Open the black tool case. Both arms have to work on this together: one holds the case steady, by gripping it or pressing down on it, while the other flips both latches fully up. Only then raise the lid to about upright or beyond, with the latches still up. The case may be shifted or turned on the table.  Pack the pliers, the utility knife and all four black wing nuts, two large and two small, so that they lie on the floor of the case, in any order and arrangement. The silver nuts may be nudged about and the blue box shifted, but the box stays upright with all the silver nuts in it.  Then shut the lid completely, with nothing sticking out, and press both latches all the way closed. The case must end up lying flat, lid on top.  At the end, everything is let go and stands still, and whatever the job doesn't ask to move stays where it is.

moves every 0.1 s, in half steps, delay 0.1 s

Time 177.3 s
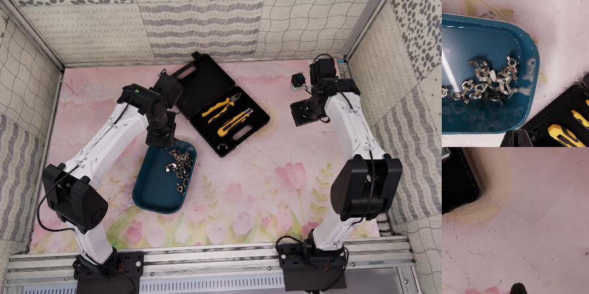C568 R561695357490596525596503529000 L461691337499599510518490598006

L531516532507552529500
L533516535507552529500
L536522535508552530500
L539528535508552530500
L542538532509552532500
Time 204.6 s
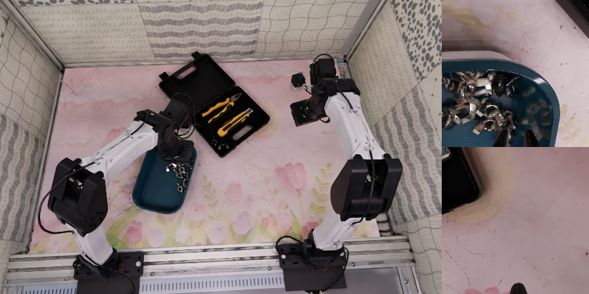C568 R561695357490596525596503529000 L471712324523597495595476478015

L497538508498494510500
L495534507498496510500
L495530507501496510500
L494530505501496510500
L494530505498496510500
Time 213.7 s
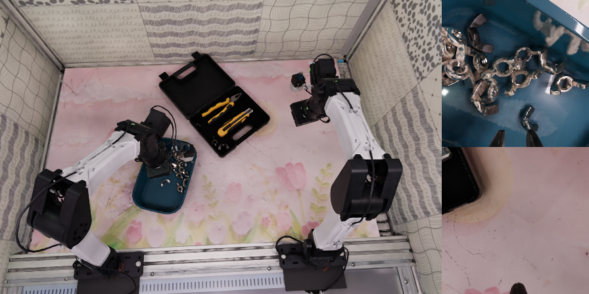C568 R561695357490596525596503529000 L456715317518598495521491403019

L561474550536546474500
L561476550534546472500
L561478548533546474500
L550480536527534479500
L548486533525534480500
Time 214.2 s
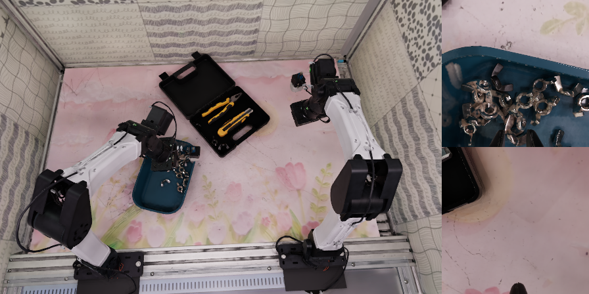C568 R561695357490596525596503529000 L462714324529596505498506400019

L546492531522534480500
L544496525519532483500
L537506518512522487500
L530514513508514491500
L528518510503508492500
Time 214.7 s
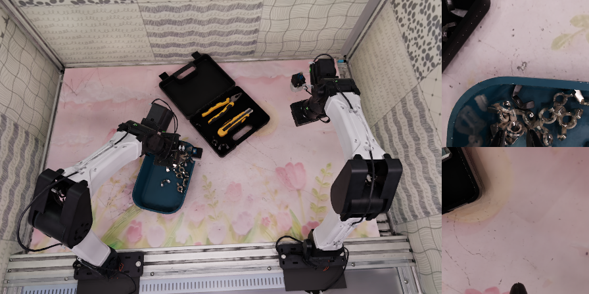C568 R561695357490596525596503529000 L467713329537592511482518403019

L527522506502506493500
L527524503499504493500
L525520502498504494500
L523514501498502494500
L520510501
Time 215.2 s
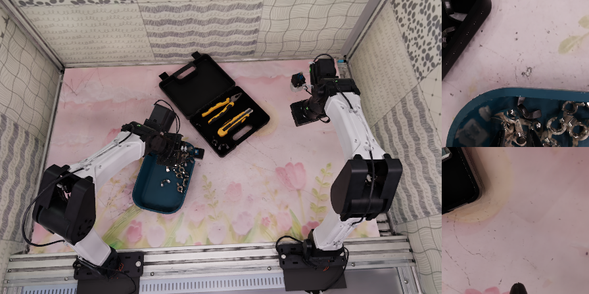C568 R561695357490596525596503529000 L468716330538592511481519404019

L518506500
L518506500
L517506498
L514506498
L510504499
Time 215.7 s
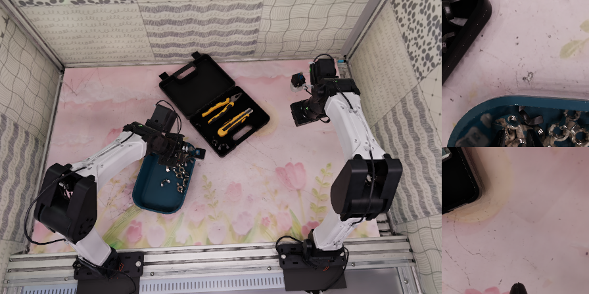C568 R561695357490596525596503529000 L469716330539591511480520404019

L504502499
hold
hold
hold
hold
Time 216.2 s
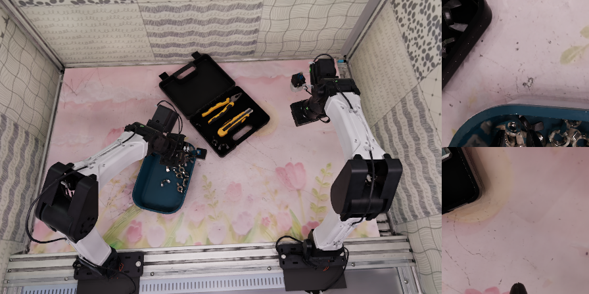C568 R561695357490596525596503529000 L470717330541591510481519404019

L500510494
L503520492
L505528493
L507528499
L507526505
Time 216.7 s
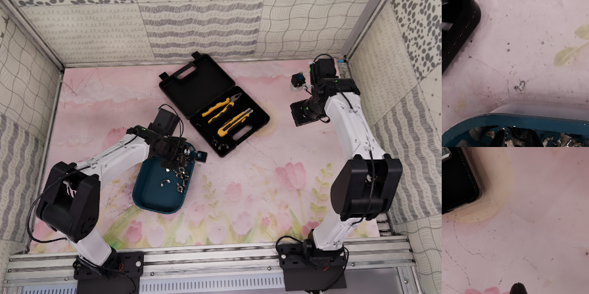C568 R561695357490596525596503529000 L471720328540591509481518404019

L505522506
L504520507
L504518507
L504514507
L502508506
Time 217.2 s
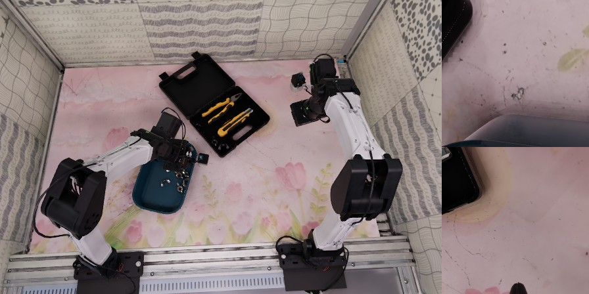C568 R561695357490596525596503529000 L472725328541591509481518404019

L500502506
L498502504
L497502503501500501495
L497502503501500501495
L497502503501500501494
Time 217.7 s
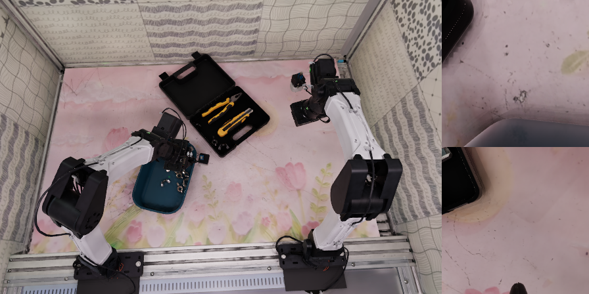C568 R561695357490596525596503529000 L472725328541591510481519404015

L497502503501500501495
L497502500501500501495
L497502500501500501495
L497502500501500501495
L497502500501500501507
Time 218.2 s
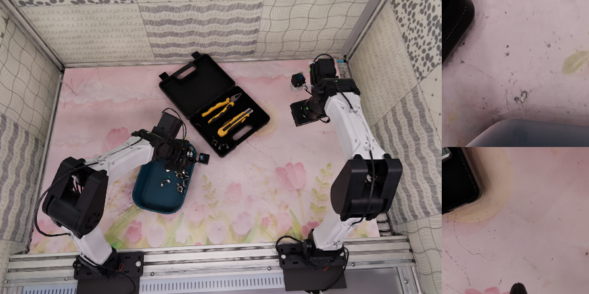C568 R561695357490596525596503529000 L472725329541591510481519404012

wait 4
L494488500
L490476498
L487458498
L485442495
L482414495
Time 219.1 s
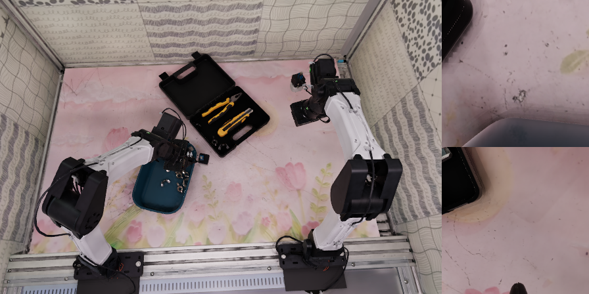C568 R561695357490596525596503529000 L472725328540591509481518403012

L483386502
L483376507507502499500
L479382503506502498500
L483418496
L485448492
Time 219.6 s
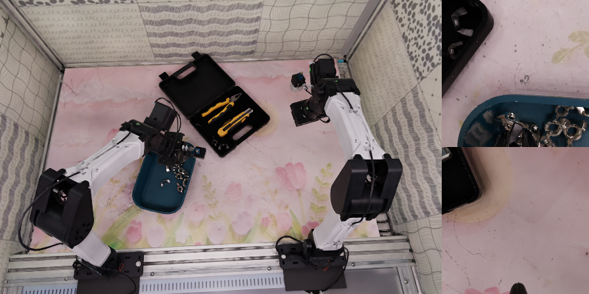C568 R561695357490596525596503529000 L470710328540591510481519404012

L491464492
L496466498
L498464504506500498500
L500464506507500496500
L501466507507500496500
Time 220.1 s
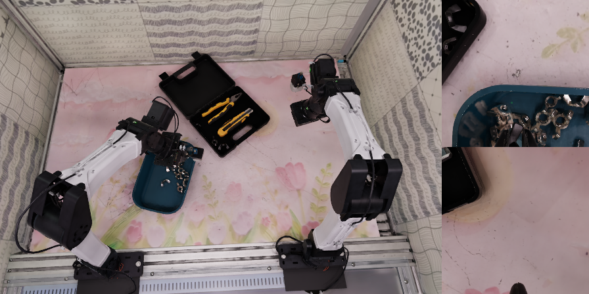C568 R561695357490596525596503529000 L468708326539592507480516403012

L501472507506500498500
L501486504
hold
L500504497
L499506499
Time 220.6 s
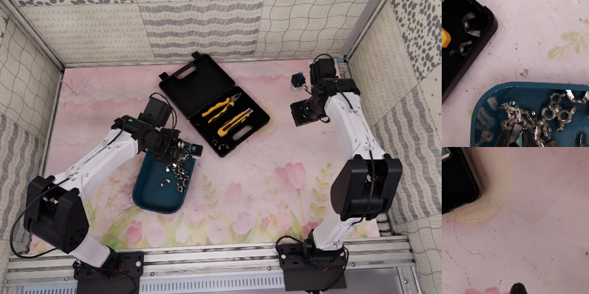C568 R561695357490596525596503529000 L468704327540591510480519404012

L500504500
L500504500
L500504500
L500504500
L500504500
hold
hold
L500504500
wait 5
L509488519499488501500
L519472539496478504500
L530458561495464507500
L533454570494456508500
L523474538491464508500
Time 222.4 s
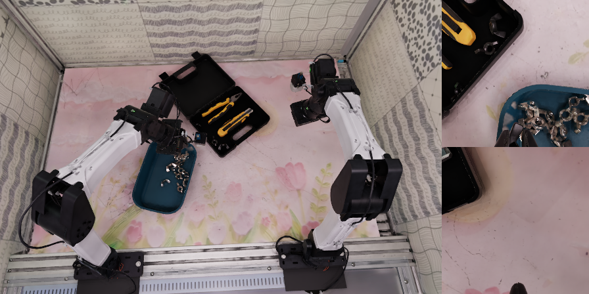C568 R561695357490596525596503529000 L472697337538591516492521403012

L521490532488460511500
L519502537487454512500
L532512554490448509500
L537522560494444508500
L536540556495442507500
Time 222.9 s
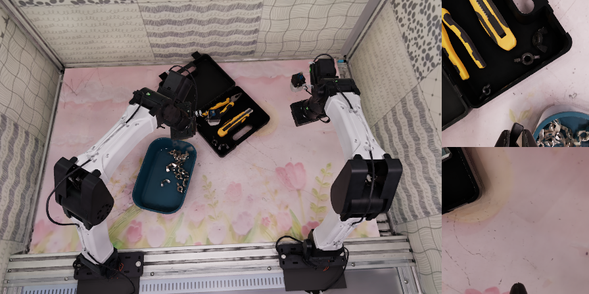C568 R561695357490596525596503529000 L479696347530593521515517403012

L536552556497440505500
L524538540498456504500
L524542543503458503500
L528546547507456499500
L527538543510464499500
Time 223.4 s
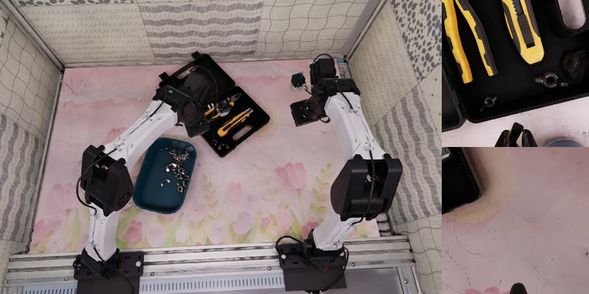C568 R561695357490596525596503529000 L484706354520595524540515409012

L524552533507474499500
L517558525507484499500
L513564521507490499500
L508576512506494500500
L506570510503496500500
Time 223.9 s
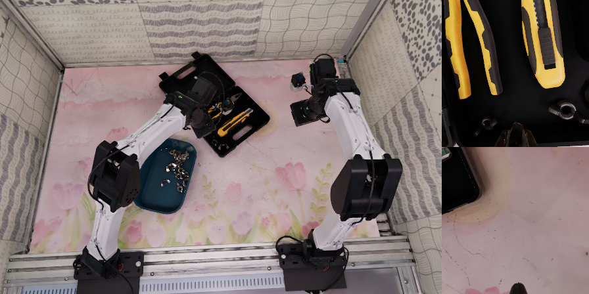C568 R561695357490596525596503529000 L486716357518595527548516413012

L508558512504496499500
L506538510503496500500
L504530504
L502520506504496502514
L502514506504496502513
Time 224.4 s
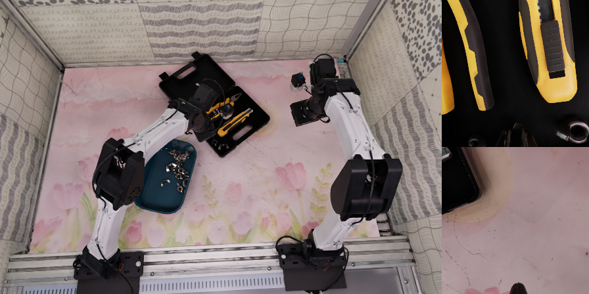C568 R561695357490596525596503529000 L487722357519594528548516414016

L500514503503496503508
L501512501
L501512501
L501512499
L503494497
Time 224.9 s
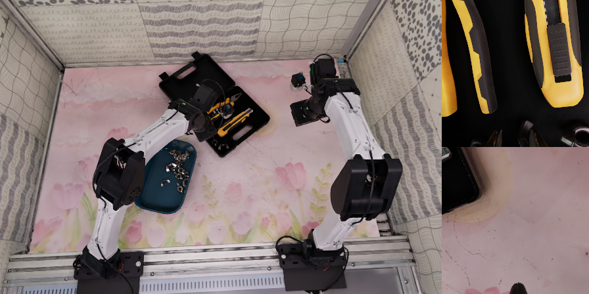C568 R561695357490596525596503529000 L487723358518594530549518415024

L502474496
L505444490
L509414486
L514394485
L513386481
